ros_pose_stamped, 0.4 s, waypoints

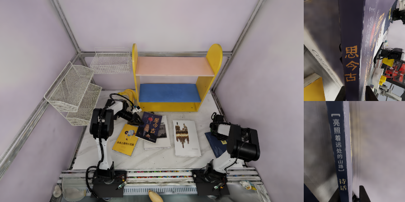R 235 -513 40, -3 -81 -58, 2 -58 81, 18. L 325 121 85, -24 -82 -52, -13 -50 85, 20. Camera -117 50 893, 63 -1 -78, -1 -100 0
right_pose: {position: {x: 0.2345, y: -0.5125, z: 0.0405}, orientation: {x: 0.890, y: 0.001, z: -0.018, w: 0.457}}
right_gripper: {position: 0.0182}
left_pose: {position: {x: 0.3246, y: 0.1207, z: 0.0846}, orientation: {x: 0.863, y: -0.119, z: -0.074, w: 0.485}}
left_gripper: {position: 0.0200}

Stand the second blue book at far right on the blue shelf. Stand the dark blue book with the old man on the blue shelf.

right_pose: {position: {x: 0.2421, y: -0.5135, z: 0.0405}, orientation: {x: 0.894, y: 0.005, z: -0.005, w: 0.448}}
right_gripper: {position: 0.0000}
left_pose: {position: {x: 0.3282, y: 0.1196, z: 0.0967}, orientation: {x: 0.852, y: -0.118, z: -0.062, w: 0.506}}
left_gripper: {position: 0.0000}
